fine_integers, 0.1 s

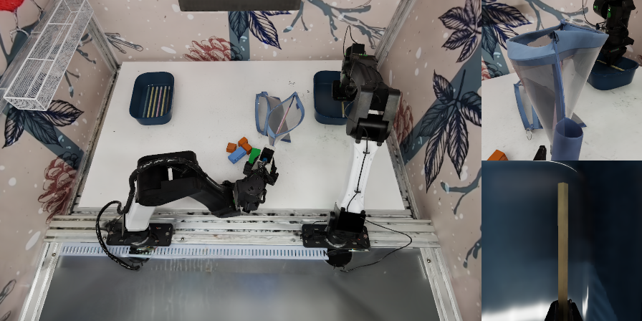R 523 -404 49, 26 -14 -96, -12 -99 11, 6. L 233 -101 137, 94 -35 -5, -35 -93 -11, 14. Camera -198 -36 882, 47 3 -88, 1 -100 -2
52330,-40424,4896,29845,-1504,4019,575,23275,-10086,13652,21079,-5015,20392,1419

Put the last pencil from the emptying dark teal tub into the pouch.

49223,-37944,14449,29801,-3800,5322,0,23265,-10090,13671,21064,-5025,20393,0
